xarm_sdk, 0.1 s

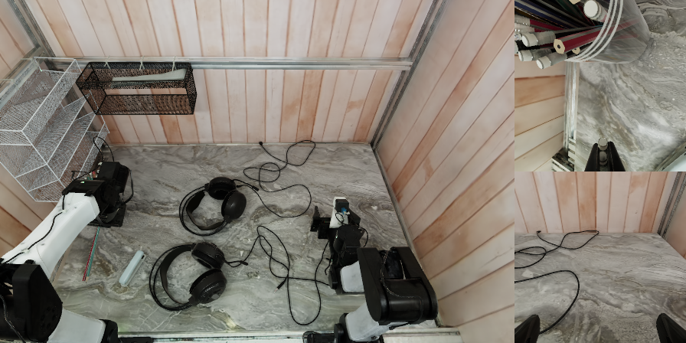R 361 -312 107, 98 -5 -20, -5 -100 1, 94. L 311 372 153, 22 50 -83, 10 -86 -49, 7. Camera -115 -65 889, 63 -2 -78, -2 -100 1
right.set_servo_cartesian([360.7, -312.3, 107.0, 176.3, -78.5, 0.7])
right.set_gripper_position(850)
left.set_servo_cartesian([310.7, 371.8, 152.9, -149.3, -14.0, -1.9])
left.set_gripper_position(61)

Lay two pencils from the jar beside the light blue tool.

right.set_servo_cartesian([360.8, -312.3, 107.2, 176.4, -78.5, 0.6])
left.set_servo_cartesian([306.0, 363.3, 109.6, -153.2, -1.6, -8.3])
left.set_gripper_position(30)
